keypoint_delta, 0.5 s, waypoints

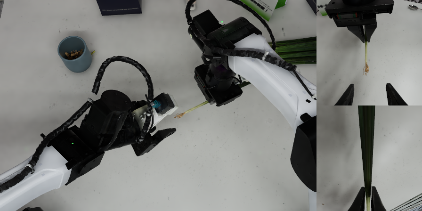R 85 784 312, -9 99 -8, 47 -3 -88, 6. L -27 745 243, 71 60 37, 45 3 -89, 50. Camera 876, -5 93 35, 100 6 0

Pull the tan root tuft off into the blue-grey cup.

R503484493497498496492499504 L531516521497498509503503490
